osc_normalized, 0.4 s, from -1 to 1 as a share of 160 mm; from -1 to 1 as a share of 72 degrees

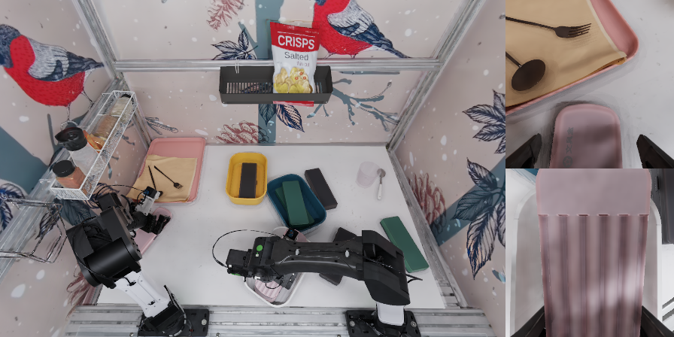R 144 -8 92, 36 -26 -90, -56 -83 1, 75. L 344 437 45, 61 -29 -73, -44 -90 -1, 92. Camera -120 63 881, 64 2 -77, 1 -100 -1

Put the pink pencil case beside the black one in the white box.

[-0.058, 0.051, -0.194, 0.039, 0.059, 0.009, -0.47, -0.029, -0.021, -0.136, -0.011, 0.019, -0.005, -0.99]
